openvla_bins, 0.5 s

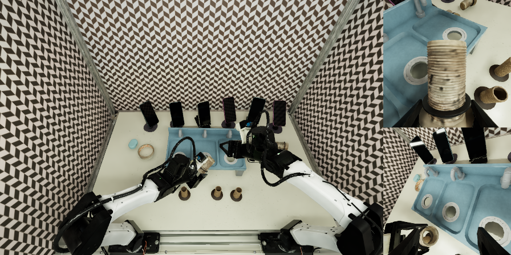R 156 77 794, -59 -11 80, 80 3 60, 66. L 40 191 828, 66 -2 75, 58 64 -50, 56. Camera 892, -1 -63 -78

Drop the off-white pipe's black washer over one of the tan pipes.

115 130 122 117 117 124 180 134 119 130 147 140 123 103
